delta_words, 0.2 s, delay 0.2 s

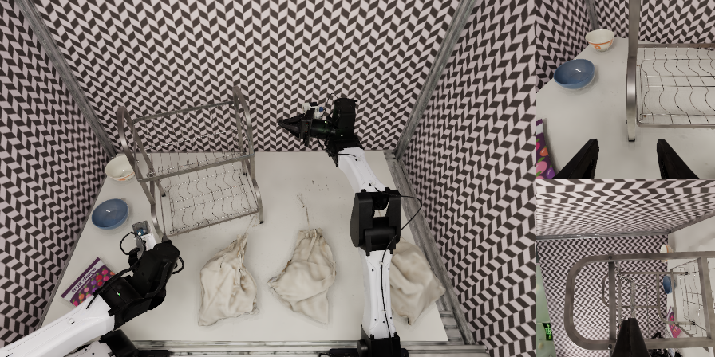R 41 594 699, -96 2 28, 1 100 -4, 0. L -309 735 376, -31 42 85, 94 1 33, 50. Camera 889, 0 78 63, 100 1 0

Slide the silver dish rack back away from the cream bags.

R right 0 tipaway 0 L left 9 down 18 away 32 tipnear 1 cw 1 open 1
